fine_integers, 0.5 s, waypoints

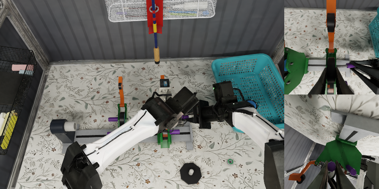R 379 -111 115, 20 75 -63, -94 -2 -33, 17. L 374 -32 176, 56 3 -83, 3 -100 -1, 18. Camera -16 -7 924, 53 7 -85, 2 -100 -7
37855,-11092,11464,-17565,14699,4704,1691,37383,-3153,17556,-29821,-372,-9174,1797

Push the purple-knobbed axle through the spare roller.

38056,-10885,11691,-17486,14528,4730,1394,37344,-3103,17922,-29858,-405,-9273,1578
